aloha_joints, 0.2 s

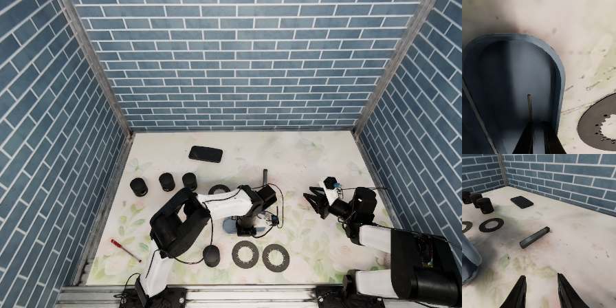R joints -9 78 16 37 -50 -19, 318 -226 122, 70 66 -27, 68 -73 -1, 34. L joints -54 117 79 -51 -5 34, 230 14 19, 8 4 -100, -100 -4 -8, 13. Camera -130 62 889, 64 0 -77, -1 -100 0
[-0.945, 2.034, 1.372, -0.894, -0.086, 0.591, 0.14, -0.150, 1.363, 0.287, 0.648, -0.868, -0.328, 0.37]

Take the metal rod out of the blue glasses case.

[-0.930, 2.018, 1.418, -0.912, -0.118, 0.590, 0.14, -0.150, 1.363, 0.287, 0.648, -0.868, -0.328, 0.37]
